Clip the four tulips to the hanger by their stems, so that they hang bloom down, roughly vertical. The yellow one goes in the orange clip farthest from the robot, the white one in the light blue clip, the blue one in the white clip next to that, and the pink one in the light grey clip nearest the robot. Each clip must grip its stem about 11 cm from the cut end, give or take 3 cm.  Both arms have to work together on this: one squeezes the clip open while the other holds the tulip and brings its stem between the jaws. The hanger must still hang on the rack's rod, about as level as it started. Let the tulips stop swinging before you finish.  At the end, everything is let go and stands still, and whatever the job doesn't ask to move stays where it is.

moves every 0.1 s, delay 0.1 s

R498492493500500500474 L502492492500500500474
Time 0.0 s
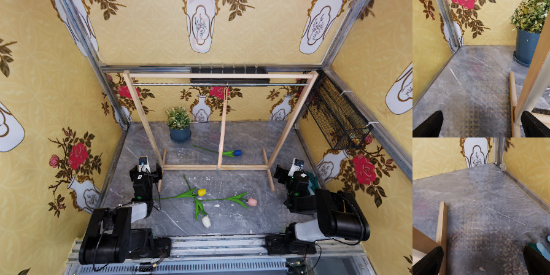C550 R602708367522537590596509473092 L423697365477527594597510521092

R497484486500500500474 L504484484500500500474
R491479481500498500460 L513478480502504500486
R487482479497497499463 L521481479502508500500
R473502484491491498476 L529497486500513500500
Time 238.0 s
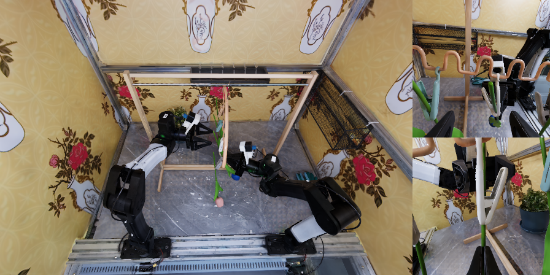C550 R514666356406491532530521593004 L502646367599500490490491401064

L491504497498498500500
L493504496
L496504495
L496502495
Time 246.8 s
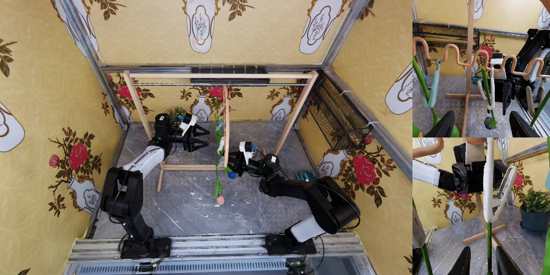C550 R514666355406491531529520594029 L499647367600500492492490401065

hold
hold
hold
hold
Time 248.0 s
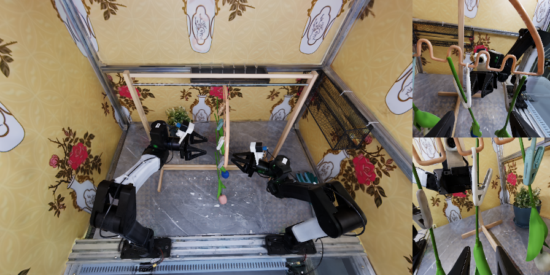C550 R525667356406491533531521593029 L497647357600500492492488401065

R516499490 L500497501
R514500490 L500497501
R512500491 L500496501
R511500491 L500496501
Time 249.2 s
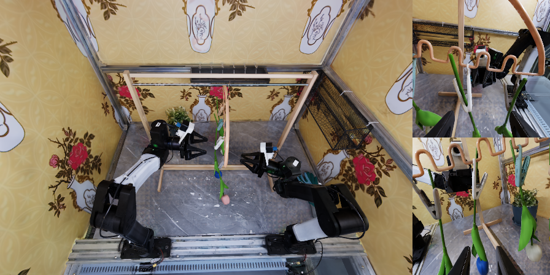C550 R534666354405490531528520594029 L497647357600500492492489401065

R502501495
R501500497
hold
hold
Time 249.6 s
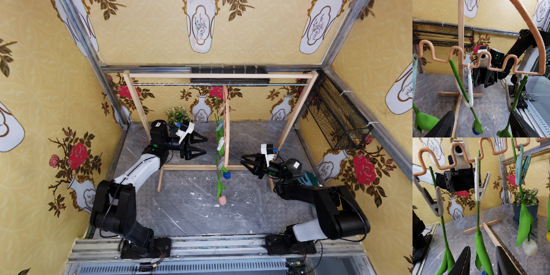C550 R534666353405490531528520594029 L497647357600500492492489401065

hold
hold
hold
hold
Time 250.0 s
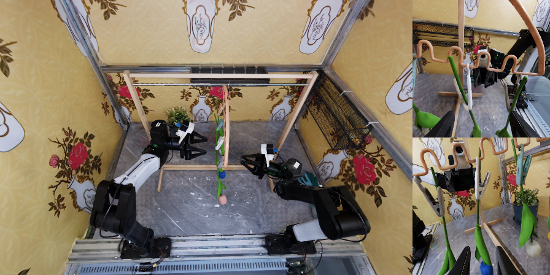C550 R534666353405490531528520594029 L497647357600500492492489401065

hold
hold
hold
hold
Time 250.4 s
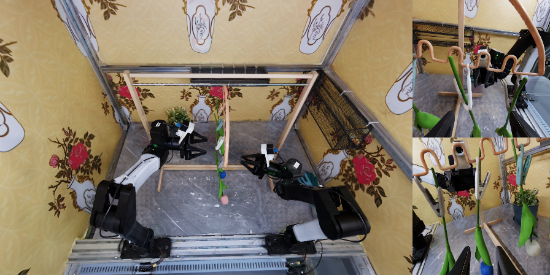C550 R534666353405490531528520594029 L497647357600500492492489401065

hold
hold
hold
hold
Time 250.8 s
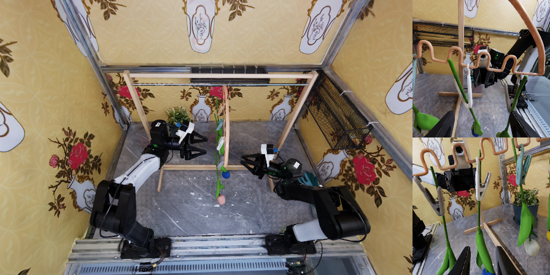C550 R534666353405490531528520594029 L497647357600500492492489401065

hold
hold
hold
hold
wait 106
done
